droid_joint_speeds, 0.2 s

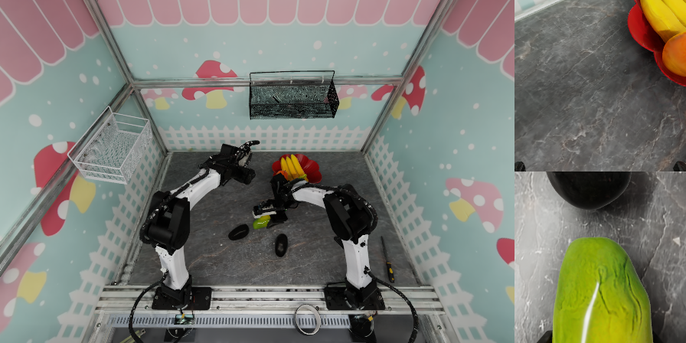R joints 33 121 81 -41 -33 -73, 296 -2 26, -20 52 -83, 94 33 -2, 51. L joints -22 108 84 -21 10 7, 472 94 156, 58 -38 -72, -54 -84 1, 84. Camera -131 36 890, 63 0 -77, 0 -100 0

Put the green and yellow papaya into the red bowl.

[0.00, 0.00, 0.00, 0.00, 0.00, 0.00, 0.89, 0.00, 0.02, 0.01, -0.01, 0.00, -0.01, 0.09]
